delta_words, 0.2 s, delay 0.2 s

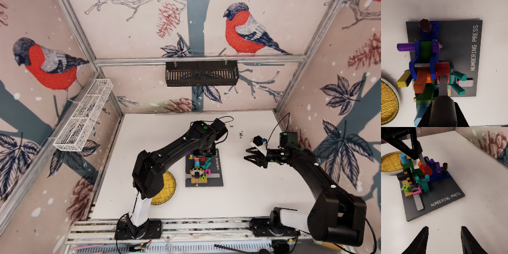R 266 702 405, -78 52 36, 42 1 91, 37. L 54 714 411, 2 98 20, 100 -2 -1, 21. Camera 883, -1 77 64, 100 1 0

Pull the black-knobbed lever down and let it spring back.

R right 0 close 1 L right 1 down 9 away 53 tipaway 10 ccw 2 close 4
